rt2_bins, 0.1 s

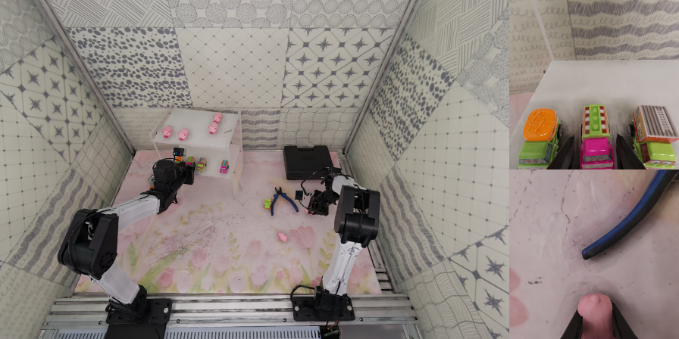R 370 -328 18, 8 33 -94, 98 -21 1, 25. L 493 193 185, 92 -17 -35, -18 -98 -2, 40. Camera -119 -69 903, 63 -1 -77, -1 -100 1

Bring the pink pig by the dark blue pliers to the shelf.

0 127 129 137 128 130 127 203 119 129 127 128 131 127 148
